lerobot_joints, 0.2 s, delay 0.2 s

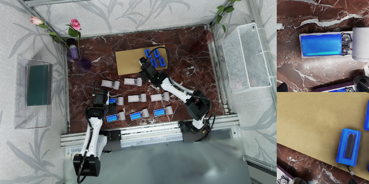R joints 38 116 82 -21 7 14, 412 -4 80, 51 25 -82, 40 -92 -4, 57. L joints -9 64 39 -53 2 -2, 198 265 82, 19 -7 -98, -14 -99 4, 85. Camera 108 72 1103, 16 -2 -99, -11 -99 0
{"right_j1.pos": 38.5, "right_j2.pos": 116.4, "right_j3.pos": 81.9, "right_j4.pos": -20.7, "right_j5.pos": 6.9, "right_j6.pos": 13.6, "right_grip.pos": 61, "left_j1.pos": -8.9, "left_j2.pos": 63.8, "left_j3.pos": 38.8, "left_j4.pos": -53.1, "left_j5.pos": 1.9, "left_j6.pos": -1.6, "left_grip.pos": 91}

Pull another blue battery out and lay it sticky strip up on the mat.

{"right_j1.pos": 42.7, "right_j2.pos": 109.4, "right_j3.pos": 69.7, "right_j4.pos": -5.0, "right_j5.pos": -1.2, "right_j6.pos": 6.3, "right_grip.pos": 62, "left_j1.pos": -11.2, "left_j2.pos": 67.0, "left_j3.pos": 39.0, "left_j4.pos": -51.9, "left_j5.pos": -0.2, "left_j6.pos": -5.0, "left_grip.pos": 92}
